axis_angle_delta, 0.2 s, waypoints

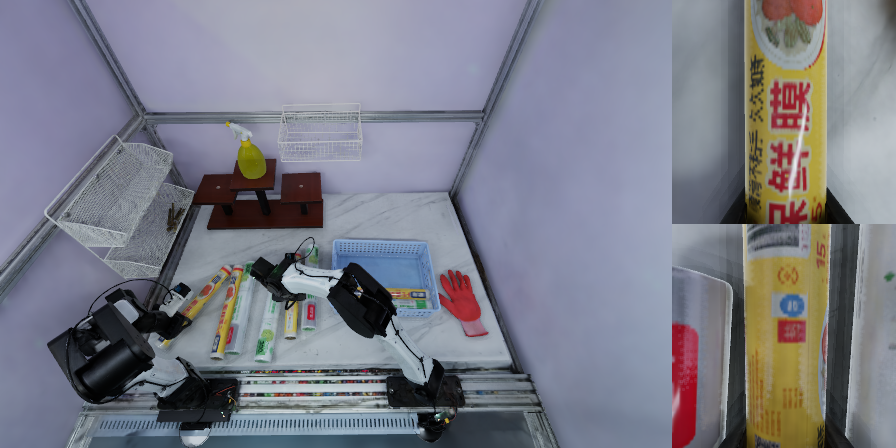R 292 76 18, 34 -1 -94, 2 -100 1, 38. L 202 413 17, 36 -21 -91, -48 -88 1, 38. Camera -119 -71 884, 63 0 -78, -1 -100 -1

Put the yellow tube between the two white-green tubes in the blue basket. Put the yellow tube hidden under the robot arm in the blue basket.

right position: -0.3 -0.3 5.2; rotation: -0.43 0.88 0.18 1.0; gripper: 0.0
left position: -0.1 0.0 4.4; rotation: -0.23 0.95 -0.21 0.8; gripper: 0.0
